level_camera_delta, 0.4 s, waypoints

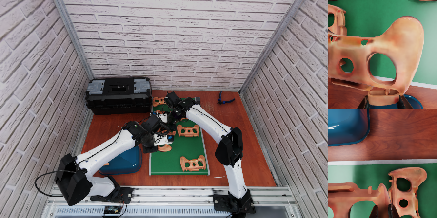R 21 750 433, -49 87 -4, 0 4 100, 12. L -19 747 329, 26 95 19, 12 17 -98, 29. Camera 900, 3 80 60, 100 -4 0

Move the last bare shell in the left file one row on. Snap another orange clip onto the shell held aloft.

R468486499501501512488 L533480509506504485471
